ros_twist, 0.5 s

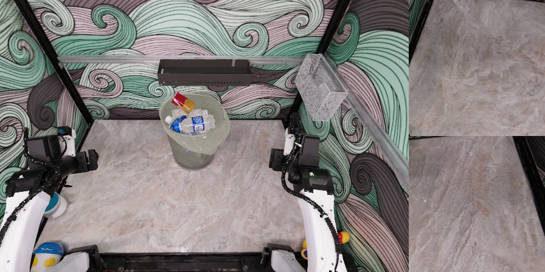R 298 -348 278, 75 -10 -66, -13 -99 0, 68. L 297 348 276, 74 9 -66, 13 -99 2, 93. Camera -128 -64 881, 65 -1 -76, -1 -100 1

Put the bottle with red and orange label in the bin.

right_twist: {linear: {x: 0.000, y: 0.000, z: 0.000}, angular: {x: 0.00, y: 0.00, z: 0.00}}
right_gripper: {position: 0.069}
left_twist: {linear: {x: -0.001, y: 0.003, z: 0.000}, angular: {x: 0.00, y: 0.00, z: 0.00}}
left_gripper: {position: 0.094}
